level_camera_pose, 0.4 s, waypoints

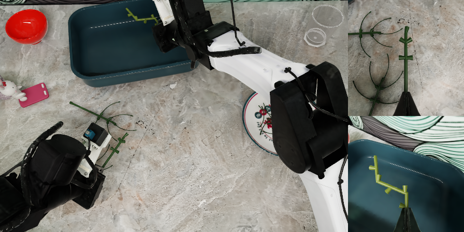R -38 596 553, -44 57 69, 84 -2 55, 4. L -169 643 196, 29 83 48, 86 0 -51, 4. Camera 716, -1 89 45, 100 1 0
R490649388456557569584498555004 L458661299529583548586500449004

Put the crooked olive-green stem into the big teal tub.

R491654399465558574590500544000 L462661295537583541574500433000
